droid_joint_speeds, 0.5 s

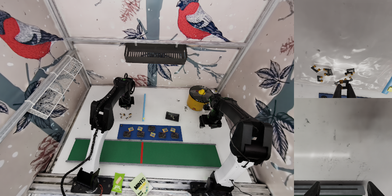R joints -6 104 78 -64 1 -7, 329 -343 79, 0 0 -100, 0 -100 0, 64. L joints -15 142 133 -81 1 -24, 463 180 61, 0 0 -100, 16 -99 0, 10. Camera -82 29 809, 66 2 -75, 4 -100 1

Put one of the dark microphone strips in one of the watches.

[0.00, 0.00, 0.00, 0.00, 0.00, 0.00, 0.30, -0.29, -0.12, -0.19, 0.08, 0.00, -0.25, 0.96]
